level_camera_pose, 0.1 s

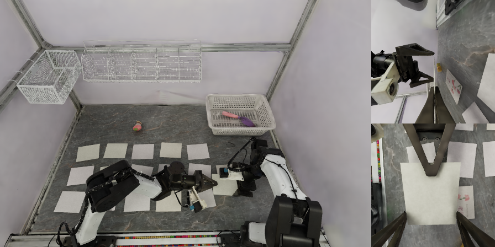R 210 792 317, -39 92 -1, 0 1 100, 88. L 124 790 317, 99 16 -1, -16 99 -1, 2. Camera 883, 1 78 63, 100 -1 0
R552698329461592499500501600088 L531698329599516499484599499002

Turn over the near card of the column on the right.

R552698329461592499500501600086 L531698329599516499484599499000
